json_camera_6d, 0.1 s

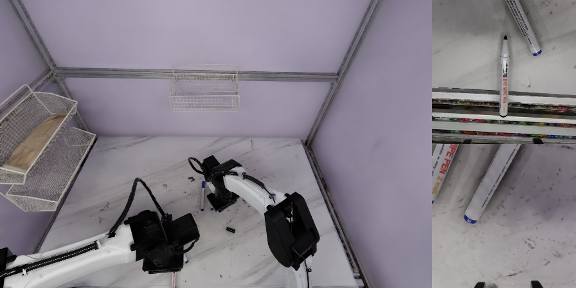R 27 237 816, 1 63 78, 85 -42 33, 28. L -138 350 620, -2 68 73, 100 -4 7, 36. Camera 823, 2 -68 -73
{"right": {"position": [0.027, 0.237, 0.816], "rotation": [-0.532, -0.654, 0.537, 0.846, -0.421, 0.326], "gripper": 0.028}, "left": {"position": [-0.138, 0.350, 0.620], "rotation": [-0.077, -0.731, 0.678, 0.997, -0.044, 0.066], "gripper": 0.036}}

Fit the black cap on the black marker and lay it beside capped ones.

{"right": {"position": [0.039, 0.239, 0.794], "rotation": [-0.733, -0.534, 0.422, 0.680, -0.566, 0.465], "gripper": 0.029}, "left": {"position": [-0.140, 0.352, 0.620], "rotation": [-0.077, -0.728, 0.681, 0.997, -0.040, 0.070], "gripper": 0.036}}
